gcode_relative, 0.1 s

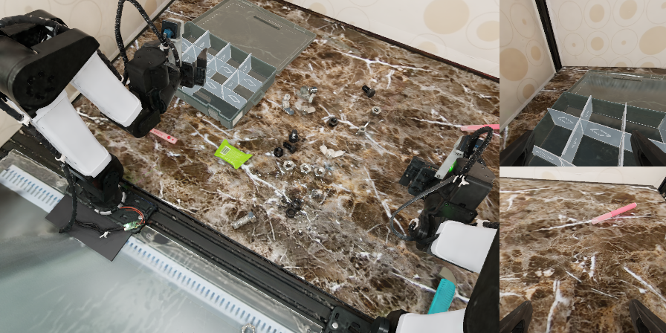R 377 -296 53, 86 -4 -51, -2 -100 5, 91. L 368 332 113, 95 26 -16, 25 -96 -11, 91. Camera -93 -93 696, 40 22 -89, 48 -88 0

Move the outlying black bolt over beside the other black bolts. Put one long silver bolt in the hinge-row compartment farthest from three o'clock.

T1 G91 G1 X5.0 Y5.5 Z2.2 A-0.5 B0.8 C0.8 S91.2
T2 G91 G1 X-4.7 Y-4.4 Z-0.1 A0.0 B0.6 C0.1 S91.2
